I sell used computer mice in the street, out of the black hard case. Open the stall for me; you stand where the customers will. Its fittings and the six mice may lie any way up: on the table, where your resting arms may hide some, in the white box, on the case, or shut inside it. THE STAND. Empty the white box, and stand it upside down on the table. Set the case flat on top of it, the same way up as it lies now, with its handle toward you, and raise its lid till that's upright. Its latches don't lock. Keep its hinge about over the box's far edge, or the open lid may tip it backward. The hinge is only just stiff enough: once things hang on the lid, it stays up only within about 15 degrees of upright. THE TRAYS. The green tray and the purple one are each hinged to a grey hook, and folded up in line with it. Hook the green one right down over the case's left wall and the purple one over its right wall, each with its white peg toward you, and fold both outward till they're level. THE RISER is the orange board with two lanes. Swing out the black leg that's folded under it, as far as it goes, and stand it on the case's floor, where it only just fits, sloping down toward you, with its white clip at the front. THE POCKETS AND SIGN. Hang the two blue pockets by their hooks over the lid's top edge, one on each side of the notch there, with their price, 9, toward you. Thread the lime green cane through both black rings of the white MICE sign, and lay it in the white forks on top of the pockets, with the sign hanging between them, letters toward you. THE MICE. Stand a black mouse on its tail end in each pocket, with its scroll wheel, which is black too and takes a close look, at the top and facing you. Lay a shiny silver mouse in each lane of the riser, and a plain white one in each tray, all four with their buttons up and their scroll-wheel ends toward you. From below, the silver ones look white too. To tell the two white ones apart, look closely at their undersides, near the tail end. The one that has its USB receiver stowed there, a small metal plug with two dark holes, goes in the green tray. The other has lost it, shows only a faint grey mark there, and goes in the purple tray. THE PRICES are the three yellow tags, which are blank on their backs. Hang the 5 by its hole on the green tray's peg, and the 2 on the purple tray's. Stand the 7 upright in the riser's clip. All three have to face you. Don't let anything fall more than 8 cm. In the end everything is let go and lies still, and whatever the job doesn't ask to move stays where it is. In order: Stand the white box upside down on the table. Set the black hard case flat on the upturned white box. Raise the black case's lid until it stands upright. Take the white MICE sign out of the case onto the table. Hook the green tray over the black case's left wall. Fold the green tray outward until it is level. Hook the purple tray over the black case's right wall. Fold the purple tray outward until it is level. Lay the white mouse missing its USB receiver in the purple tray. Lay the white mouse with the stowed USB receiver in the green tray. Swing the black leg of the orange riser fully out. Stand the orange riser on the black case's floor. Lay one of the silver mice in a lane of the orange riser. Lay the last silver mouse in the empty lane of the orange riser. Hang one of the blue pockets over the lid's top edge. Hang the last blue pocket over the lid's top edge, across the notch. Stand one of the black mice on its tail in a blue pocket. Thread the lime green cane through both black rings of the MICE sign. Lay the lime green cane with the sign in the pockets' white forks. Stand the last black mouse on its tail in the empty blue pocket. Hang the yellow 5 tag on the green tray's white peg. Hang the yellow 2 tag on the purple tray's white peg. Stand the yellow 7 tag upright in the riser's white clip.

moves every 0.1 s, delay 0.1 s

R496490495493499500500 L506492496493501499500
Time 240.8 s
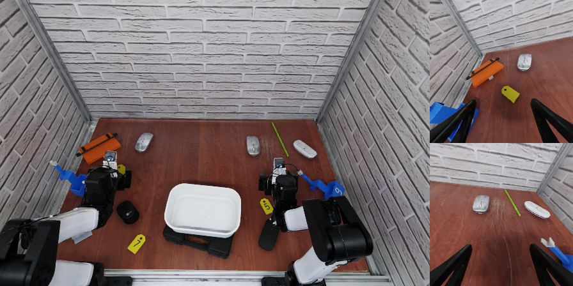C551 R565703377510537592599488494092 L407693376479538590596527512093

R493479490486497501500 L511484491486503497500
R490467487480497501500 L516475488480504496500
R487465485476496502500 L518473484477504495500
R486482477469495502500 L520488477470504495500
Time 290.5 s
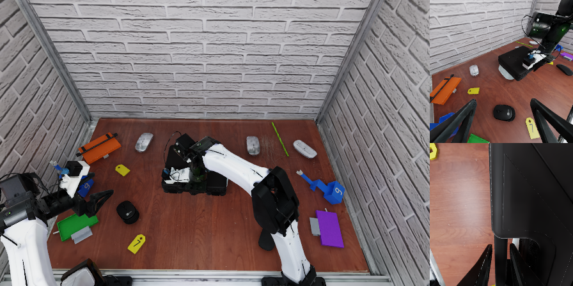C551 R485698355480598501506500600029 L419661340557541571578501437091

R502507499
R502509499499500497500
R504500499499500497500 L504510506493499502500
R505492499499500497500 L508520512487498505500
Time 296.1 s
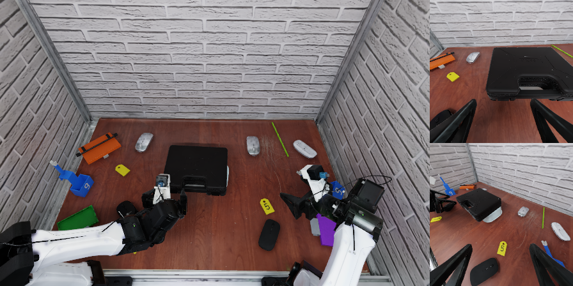C551 R562661339443539573579501561091 L465686349505540591600501495091

L502511527499500499500
L502513532
L505509528
L508503524501502497500
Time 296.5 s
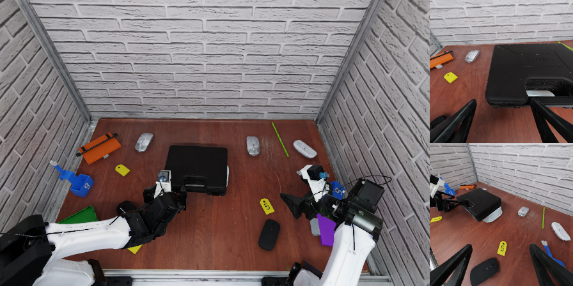C551 R562661339443539572579501561091 L464691355503543590600502496091

L508499517502502498500
L507498511
L505498508
L504499507
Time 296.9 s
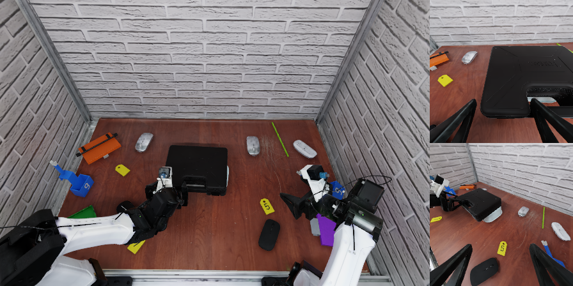C551 R562661339443539572579501561091 L465692358505542591600500495091

L504499506
L503499506
L502499505500500499470
L501499504500500499470
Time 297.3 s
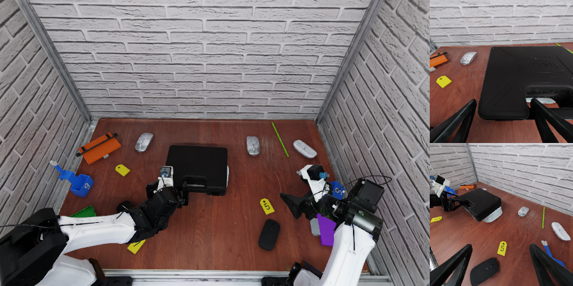C551 R562661339443539572579501561091 L465692359505542591600501494085

L501499502500500500483
L502499501500500499491
L502499501500500499491
L502499500500500499491
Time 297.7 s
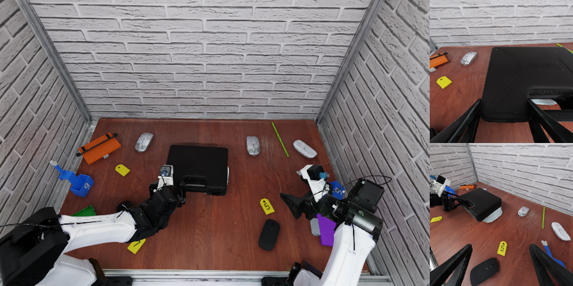C551 R562661339443539572579501561091 L465692360505542591600501494072

L502494501496500499490
L501489502493500500490
L500485503490500500490
L498484501489500500490
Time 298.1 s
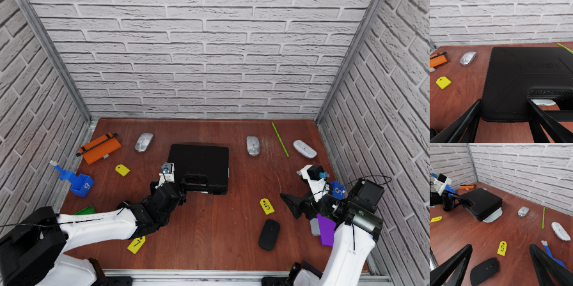C551 R562661339443539572579501561091 L466690361505545589600501494072

L497480501485501501490
L496476501482500501490
L496473503480500501490
L495473503479500501490
